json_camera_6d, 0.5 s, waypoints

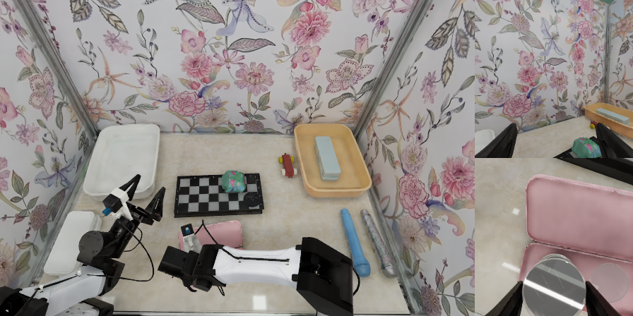R -115 306 812, -19 21 96, 92 -30 25, 62. L -236 74 743, 44 -86 25, 88 37 -30, 82. Camera 898, 1 -64 -77
{"right": {"position": [-0.115, 0.306, 0.812], "rotation": [-0.344, -0.929, 0.136, 0.919, -0.303, 0.250], "gripper": 0.062}, "left": {"position": [-0.236, 0.074, 0.743], "rotation": [-0.168, -0.350, -0.921, 0.881, 0.367, -0.300], "gripper": 0.082}}

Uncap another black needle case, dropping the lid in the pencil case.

{"right": {"position": [0.007, 0.129, 0.729], "rotation": [-0.672, -0.740, -0.024, 0.632, -0.591, 0.502], "gripper": 0.048}, "left": {"position": [-0.143, 0.116, 0.711], "rotation": [-0.219, -0.380, -0.899, 0.784, 0.480, -0.394], "gripper": 0.082}}
